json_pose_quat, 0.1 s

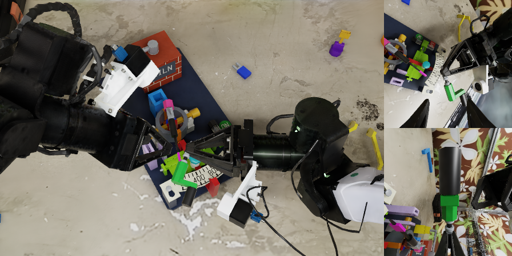R 255 -4 163, 10 99 -10, -1 10 100, 6. L 241 55 222, 13 -71 -69, -59 -61 53, 47. Camera 11 17 709, 46 -3 -89, -3 -100 2
{"right": {"position": [0.255, -0.004, 0.163], "rotation": [0.039, 0.030, 0.740, 0.671], "gripper": 0.006}, "left": {"position": [0.241, 0.055, 0.222], "rotation": [0.353, 0.880, -0.262, 0.179], "gripper": 0.047}}

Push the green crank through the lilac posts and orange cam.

{"right": {"position": [0.259, -0.005, 0.164], "rotation": [0.046, 0.043, 0.737, 0.673], "gripper": 0.000}, "left": {"position": [0.250, 0.060, 0.234], "rotation": [0.405, 0.885, -0.143, 0.179]}}
